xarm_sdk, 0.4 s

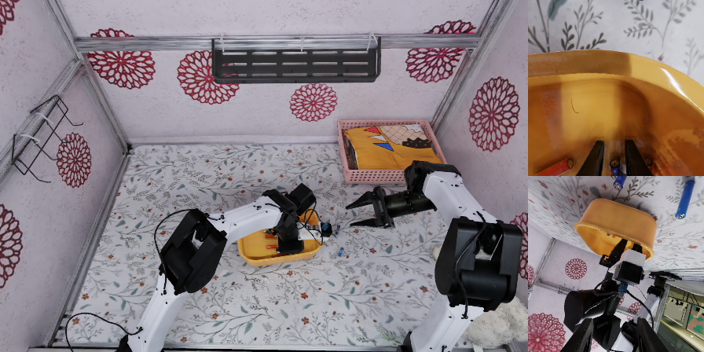R 334 -207 175, 5 85 -52, -93 -16 -34, 39. L 320 -63 21, 1 -26 -97, -100 -3 0, 19. Camera -105 1 882, 63 3 -78, 2 -100 -3
right.set_servo_cartesian([334.0, -206.8, 175.3, -146.6, 51.7, -53.1])
right.set_gripper_position(374)
left.set_servo_cartesian([319.7, -63.4, 20.8, -179.8, -14.8, -88.1])
left.set_gripper_position(187)

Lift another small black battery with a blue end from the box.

right.set_servo_cartesian([333.9, -206.7, 175.4, -146.6, 51.7, -53.2])
right.set_gripper_position(379)
left.set_servo_cartesian([319.2, -57.0, 19.4, -180.0, -14.7, -87.9])
left.set_gripper_position(185)
